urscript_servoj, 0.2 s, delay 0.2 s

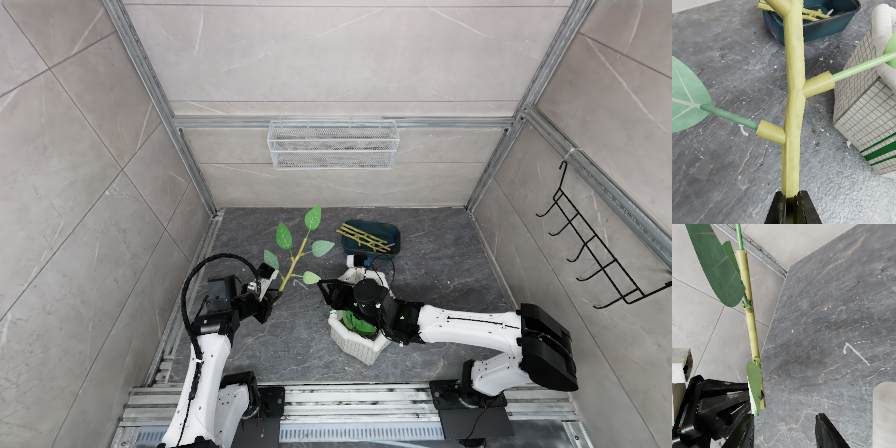R joints 65 84 51 13 17 58, 239 82 224, 65 69 -33, 26 -61 -75, 37. L joints 7 48 35 -35 38 30, 245 229 167, 59 -56 -59, -64 -76 9, 8. Camera -127 77 902, 65 -3 -76, -4 -100 1
servoj([1.1289, 1.4695, 0.8932, 0.2198, 0.2943, 1.0169]) # right
rq_move(153) # right
servoj([0.1144, 0.8429, 0.6031, -0.6090, 0.6693, 0.5212]) # left
rq_move(232) # left

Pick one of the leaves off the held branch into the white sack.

servoj([1.1327, 1.6304, 1.0075, 0.3342, 0.3136, 1.0263]) # right
rq_move(152) # right
servoj([0.1178, 0.8402, 0.6109, -0.6167, 0.6700, 0.5223]) # left
rq_move(255) # left
